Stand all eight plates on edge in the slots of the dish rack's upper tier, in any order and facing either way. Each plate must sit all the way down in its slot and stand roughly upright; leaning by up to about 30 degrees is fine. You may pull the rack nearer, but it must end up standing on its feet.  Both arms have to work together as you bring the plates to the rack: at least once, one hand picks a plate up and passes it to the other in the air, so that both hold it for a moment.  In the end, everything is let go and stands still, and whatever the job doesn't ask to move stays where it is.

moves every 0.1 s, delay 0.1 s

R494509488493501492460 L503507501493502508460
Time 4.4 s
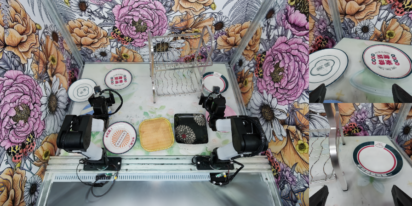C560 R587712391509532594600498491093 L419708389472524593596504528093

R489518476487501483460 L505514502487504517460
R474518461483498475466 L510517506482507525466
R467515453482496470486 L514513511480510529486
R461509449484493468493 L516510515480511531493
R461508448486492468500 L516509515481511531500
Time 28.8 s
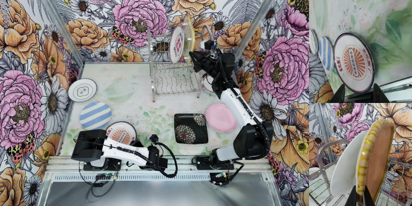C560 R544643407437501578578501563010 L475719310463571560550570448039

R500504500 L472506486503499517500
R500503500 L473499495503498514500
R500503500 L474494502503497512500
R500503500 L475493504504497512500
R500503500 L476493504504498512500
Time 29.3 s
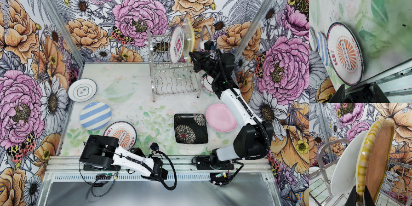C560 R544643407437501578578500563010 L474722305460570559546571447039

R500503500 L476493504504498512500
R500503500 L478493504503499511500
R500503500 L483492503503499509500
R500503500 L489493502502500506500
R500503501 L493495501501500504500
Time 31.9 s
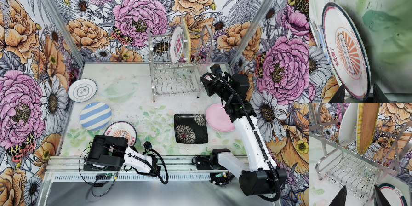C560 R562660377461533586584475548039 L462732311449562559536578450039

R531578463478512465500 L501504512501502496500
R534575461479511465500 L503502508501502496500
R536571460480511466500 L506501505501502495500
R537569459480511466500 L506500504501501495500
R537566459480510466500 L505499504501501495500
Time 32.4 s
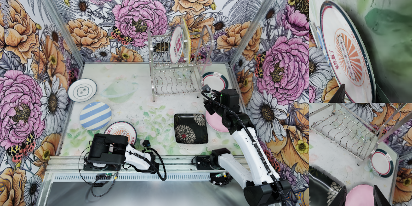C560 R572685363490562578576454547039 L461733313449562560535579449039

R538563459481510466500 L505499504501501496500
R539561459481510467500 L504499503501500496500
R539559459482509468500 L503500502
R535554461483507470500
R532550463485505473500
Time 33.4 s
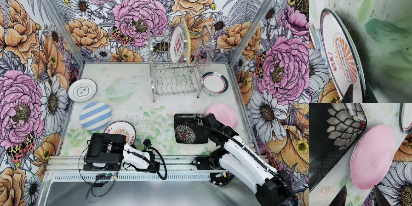C560 R588720340534578553548437561039 L462733314452564561538577449005

R507504494498501495500
R506504494497501496500
R507505494497501496500
R506504495497501496500 L502489503502500502496
R504503496498501497500 L505479506503500503496
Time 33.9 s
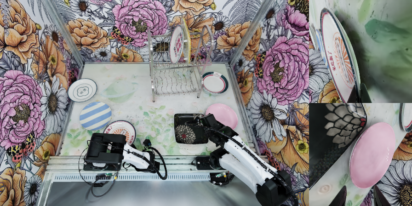C560 R588720340536577553547436561039 L462733314452564561538577449005

R502501498 L509470509505500505496
L509463512506501506496
L507459514508502508496
L504457515509502510496
L500466512507502509496
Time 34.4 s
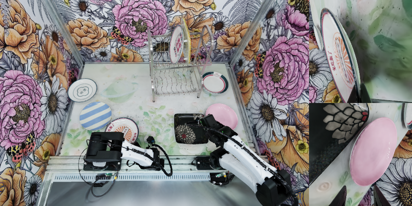C560 R589721339539577551546436561039 L468724317451561562539579453005

L497476509506502508496
L495484506505502506496
L496488505504502505496
L498489505504502504496
L498490504503502503496
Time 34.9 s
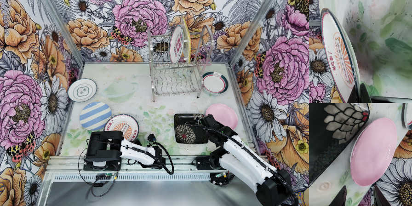C560 R589721339538577551546436561039 L468720318449557564535582454005

L499491503503501503496
L500494502
L501497501
hold
hold
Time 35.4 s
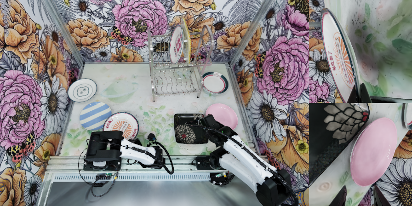C560 R589721339538577551546436561039 L468718319448554566533584456005

hold
hold
R502510501 L507485506501504498496
R503519503 L513468513502509496496
R506527505 L524448520504512489496
R506527508 L530435524505513483496
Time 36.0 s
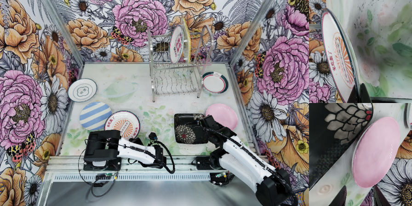C560 R591725339540577550546436562039 L472711321454557569536582456005

R504522513502498502500 L533429526506512480496
R503518517503497502500 L534429526506511479496
R503513520503496502500 L535428525507511479496
R503509521503496502500 L538428525508511477496
R503505522504496503500 L541425524510512475496
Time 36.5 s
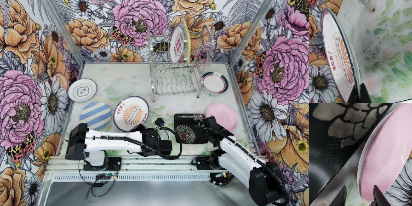C560 R595733341542577548547437562039 L484686329478563575555571456005

R503502521504496503500 L543422523512512473496
R500501515503496502500 L547418522514513470496
R497500511503495502500 L549415521515512467496
R496500507502496501500 L550413520514512466496
R497501504501497501500 L550410520514511464496
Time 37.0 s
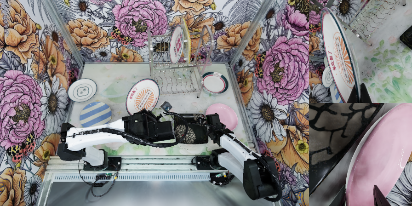C560 R597734346540577549547436561039 L496660336505558581568557454005

R498502502 L550411521513510464496
R498502502 L551414522511510464496
R498501501 L554421526509511464496
L557426529507512465496
L556432537507512465496
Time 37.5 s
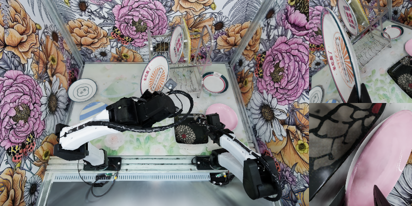C560 R596734347539577551546436562039 L509632346529544585581536454005

L554432543507512465496
L547436550509511466496
L543437553510510466496
L539441554512510468496
L536442554514510468496
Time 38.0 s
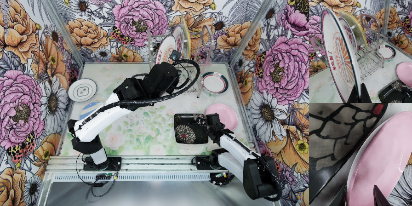C560 R596734346538577551546436562039 L518625368538538585587516454005

L532445554516510470496
L528445554517509471496
L523448553519508472496
L520450551520508474496
L516454544520507476496
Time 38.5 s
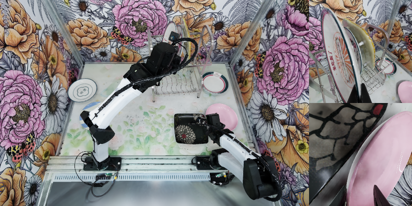C560 R596734347538577551546436562039 L521627389540532586590505456005

L516459539519507478496
L516466532518506482496
L515472528516506485496
R501500500500500500460 L515467518516506486496
R501500500500500500460 L515460510516507486496
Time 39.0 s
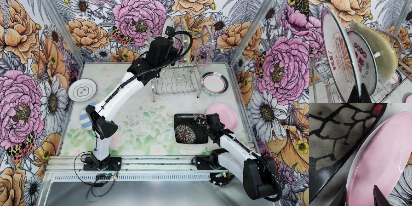C560 R596734346538577551546436562017 L521633404540529587591501458005

R500500500500500500483 L515454504517507485496
R500499501501500500495 L515451502517507485496
R500499501501500500495 L514451502517507485496
R501499501501500500495 L513452502517506485496
R499489500 L512453502517506486496
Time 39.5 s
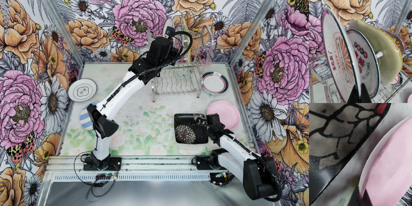C560 R595735346538578550546437563005 L522632405542528586590500457005

R498479499 L509456503516504487496
R497470498 L506459503514502489496
R496465499 L503461503513501489496
R496465497 L501465502512500491496
R497468493 L500469502510500491496
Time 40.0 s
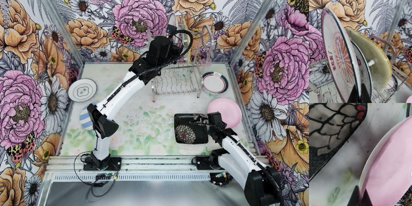C560 R594726346536577553546436562005 L524628405547520586588497453005

R500478493498502498495 L500474501508500493496
R502487495499503498495 L500479500506500494496
R504493497499503498495 L499484500505499496496
R503493500 L499488499503499497496
R502492502 L499492499
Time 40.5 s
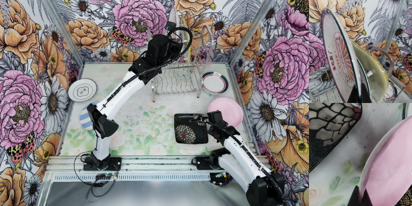C560 R594722344537578550546438563005 L525623406548512587588496452005

R502491504502502499495 L499496499
R501491504503501499495 L499497499
R501494504 L499497499
R501497502 L499498499
hold
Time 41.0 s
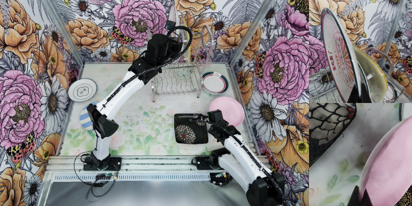C560 R594720344538577551546436562005 L524621406547510587588495453005

L501502499
L501503499
L501503499
L501503499
L501503499
L501503500
L501513501498500500496
L502523502497500500496
L503532502496500500496
L502530501496500499496
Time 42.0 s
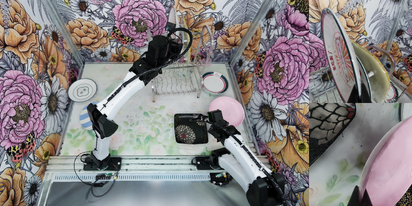C560 R594720344538577551546436562005 L525626407547513587588496453005

L499518498498500497496
L497507496501500495496
L497499494502500495496
L497496495503500496496
L498492496503500497496
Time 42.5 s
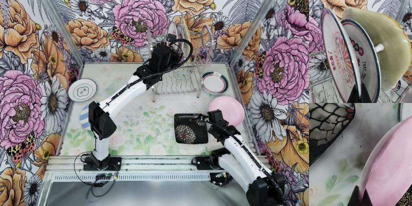C560 R594720344538577551546436562005 L526641408546522586589496454005

L497496496
L497499496501500499496
L497502496
L497500496
L497502496500500500496
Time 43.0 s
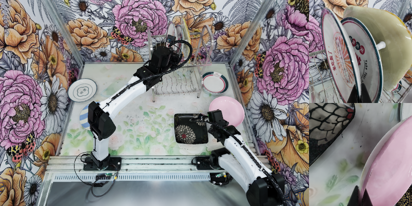C560 R594720344538577551546436562005 L525643408545521587589496455005

L498503496
L498504496499501500496
L498504496
L498504497
L499504496
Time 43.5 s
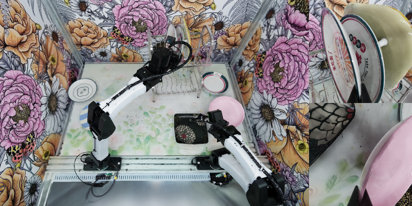C560 R594720344538577551546436562005 L525643408545521587589496455005

L499504496
L499504496
L499504496
L499504496
L499503497
L500503499
L500503500
